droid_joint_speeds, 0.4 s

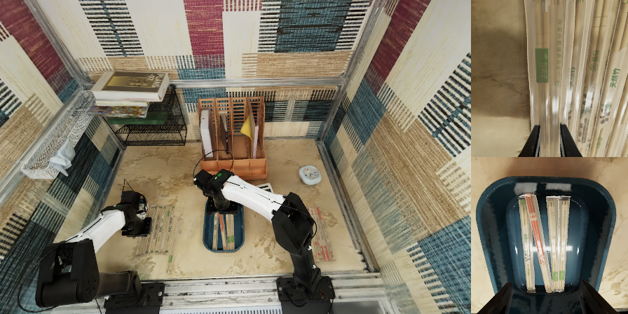R joints 51 112 96 -70 6 51, 262 -15 116, 10 -1 -99, -2 -100 1, 69. L joints 3 78 38 -42 -1 3, 224 322 27, 12 3 -99, 2 -100 -3, 18. Camera -112 -59 915, 63 -1 -77, -3 -100 -1

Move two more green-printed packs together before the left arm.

[0.01, 0.00, 0.00, 0.00, 0.01, 0.00, 0.24, 0.07, 0.07, -0.06, 0.11, 0.02, 0.06, 1.00]
